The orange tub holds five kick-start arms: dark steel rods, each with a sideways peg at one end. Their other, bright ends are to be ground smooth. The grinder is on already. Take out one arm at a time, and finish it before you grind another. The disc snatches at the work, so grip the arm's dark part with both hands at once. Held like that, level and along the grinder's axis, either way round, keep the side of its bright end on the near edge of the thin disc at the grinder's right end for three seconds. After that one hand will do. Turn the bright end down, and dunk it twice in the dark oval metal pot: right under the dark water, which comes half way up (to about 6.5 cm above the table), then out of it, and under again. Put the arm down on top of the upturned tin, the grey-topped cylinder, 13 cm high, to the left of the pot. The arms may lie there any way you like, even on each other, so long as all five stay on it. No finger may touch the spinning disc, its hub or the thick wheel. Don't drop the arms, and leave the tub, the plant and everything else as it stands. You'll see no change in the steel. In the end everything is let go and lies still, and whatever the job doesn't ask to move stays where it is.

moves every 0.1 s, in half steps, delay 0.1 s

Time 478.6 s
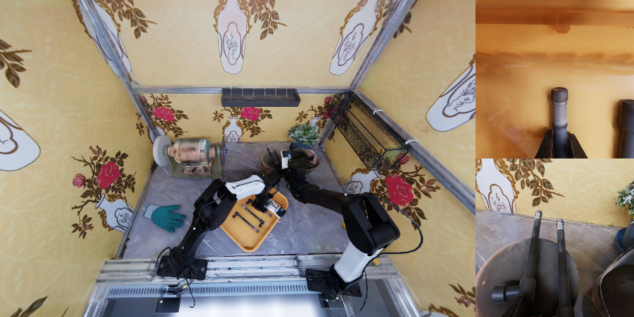C550 R558665381486533593599496516045 L537697323520596483437499422010

R503516493494500498500 L500498500500500500491
R503518493494500498500 L500498500500500500491
R503518493494500498500
R503516490490500497500 L507476498497496497491
R504512488488500496500 L513456497495490493491
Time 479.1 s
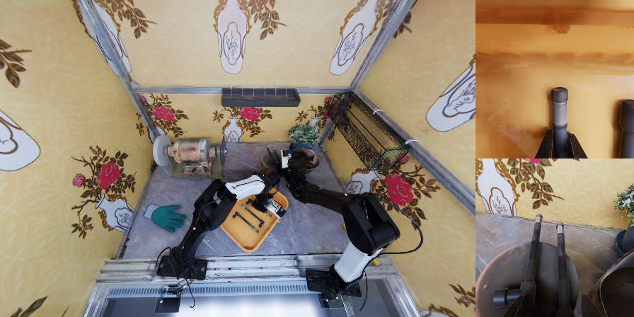C550 R558665381486534593599496516045 L536697323520596483437499422010

R503510490490500497500 L514454499495490493491
R500470487500498497500 L523436506497480482491
R496436486510494498500 L531420512497472472491
R490430481514488496500 L530418511493462464491
R484434479519484492500 L524426512490456461491
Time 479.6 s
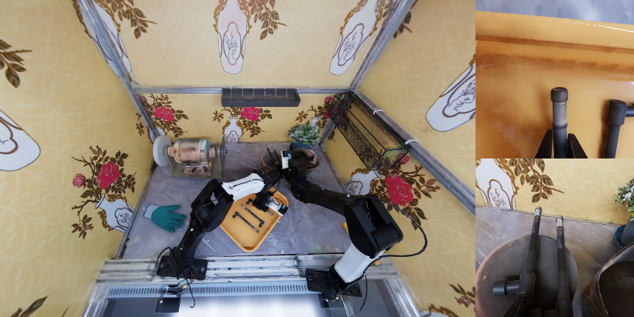C550 R559662380486535593598494517045 L538688323528595484446501416010

R484464482512486492500 L516454513490466471491
R487488484505488494500 L518476512492478481491
R488494490503492497500 L523488513497488485491
R490492490503494500500 L519492508497494487491
R490492490503494500500 L515492507498496490491
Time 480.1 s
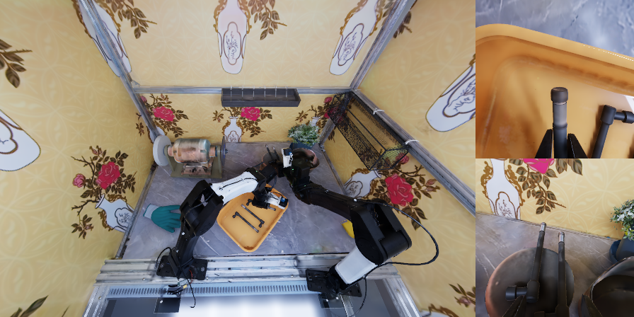C550 R558658379484532594597490520045 L538684323537591485459502409010

R490492490503494500500 L515490507499498489491
R491488492503496500500 L512492507499498492491
R493486497 L508494506501500493491
R498488499 L503496505
R500496500
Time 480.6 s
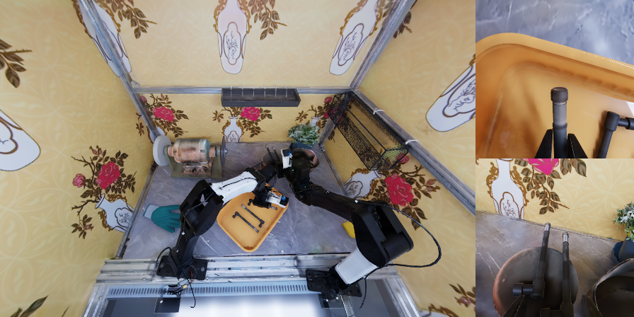C550 R557657377482531593597490522045 L540683324542590484460503408010

hold
hold
hold
R497500497505494497507 L500486500496486492491
R489500494509488492507 L500472503494474482491
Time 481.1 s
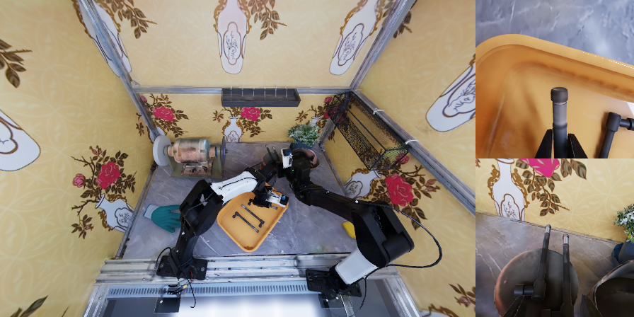C550 R557657377481530594597489523048 L540683324543589485461503408010

R484498492512482489508 L499458504490462474491
R481492492516480487505 L507446511490458468491
R479490491519478487506 L509446520491456464491
R479490491519478487500 L508452525491454464491
R479490491517478485500 L500460531489452466491
